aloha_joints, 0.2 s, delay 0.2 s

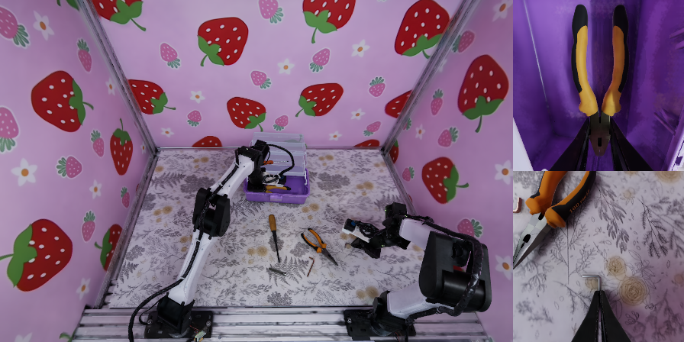R joints -16 87 39 -37 -28 -80, 245 -294 14, 20 43 -88, 90 -43 -1, 3. L joints -26 149 143 -72 8 70, 481 49 39, 12 -20 -97, -99 10 -14, 26. Camera -117 65 880, 64 0 -77, -1 -100 -1
[-0.446, 2.609, 2.491, -1.248, 0.138, 1.221, 0.28, -0.282, 1.522, 0.675, -0.651, -0.497, -1.390, 0.04]

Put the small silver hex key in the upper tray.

[-0.445, 2.603, 2.484, -1.246, 0.138, 1.221, 0.44, -0.281, 1.522, 0.675, -0.650, -0.497, -1.390, 0.00]
